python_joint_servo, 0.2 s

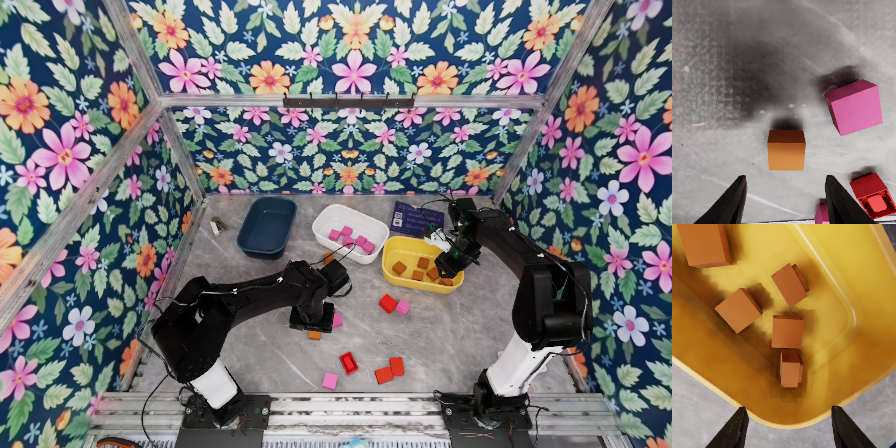R joints 5 98 76 -58 0 -32, 344 -279 103, 14 0 -99, 60 -80 8, 60. L joints -46 92 59 -55 0 -40, 188 108 59, 1 0 -100, -12 -99 0, 60. Camera -152 50 875, 65 0 -76, 0 -100 0
right.servo_j([0.093, 1.716, 1.328, -1.021, -0.003, -0.561])
right.gripper.move(0.060)
left.servo_j([-0.799, 1.609, 1.026, -0.964, -0.001, -0.699])
left.gripper.move(0.060)

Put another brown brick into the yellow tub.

right.servo_j([0.090, 1.524, 1.225, -1.073, -0.015, -0.413])
left.servo_j([-0.797, 1.620, 1.025, -0.952, 0.005, -0.698])
